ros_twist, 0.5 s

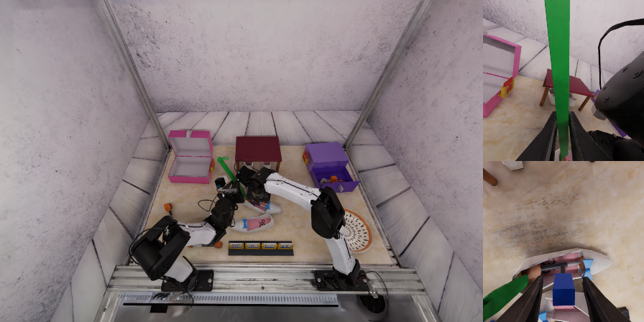R 331 3 93, 30 -8 -95, -24 -97 1, 55. L 348 114 197, 98 -21 0, -19 -90 40, 13. Camera -139 71 902, 65 2 -76, 0 -100 -2

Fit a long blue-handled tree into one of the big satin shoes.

right_twist: {linear: {x: -0.010, y: -0.003, z: 0.018}, angular: {x: -0.01, y: 0.01, z: 0.00}}
right_gripper: {position: 0.056}
left_twist: {linear: {x: 0.000, y: 0.000, z: 0.000}, angular: {x: 0.00, y: 0.00, z: 0.00}}
left_gripper: {position: 0.000}
